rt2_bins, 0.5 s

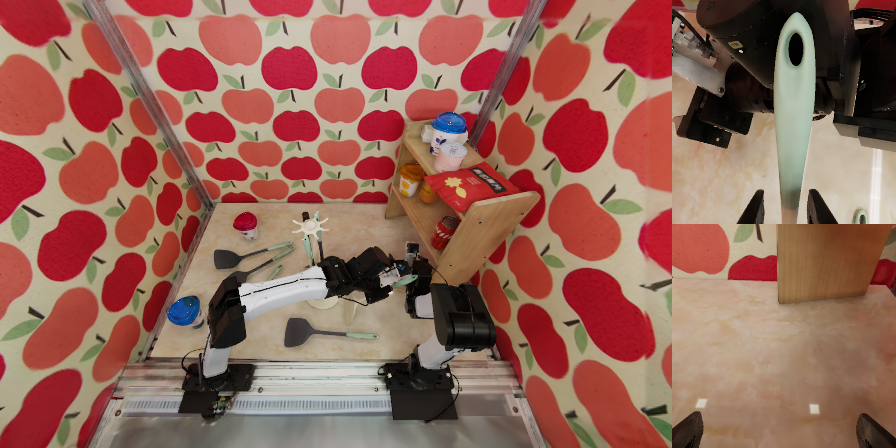R 379 -308 98, 95 3 -32, 2 -100 -2, 91. L 212 -210 200, 24 -65 -72, -97 -21 -13, 27. Camera -129 -48 903, 64 -1 -77, -1 -100 0

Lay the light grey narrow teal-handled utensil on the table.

0 128 128 128 128 128 128 0 130 122 121 128 128 128 177
